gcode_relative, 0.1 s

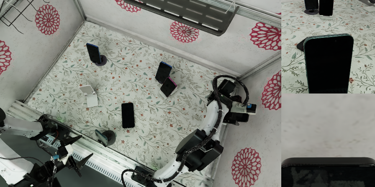R 474 -558 136, 4 -89 -45, -100 -4 -1, 93. L 27 44 168, 84 -45 -31, -45 -89 6, 92. Camera 161 -170 853, 27 13 -95, 43 -90 0

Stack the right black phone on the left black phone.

T1 G91 G1 X0.0 Y0.0 Z0.0 A0.0 B0.0 C0.0 S56.2
T2 G91 G1 X0.0 Y0.0 Z0.0 A0.0 B0.0 C0.0 S92.8
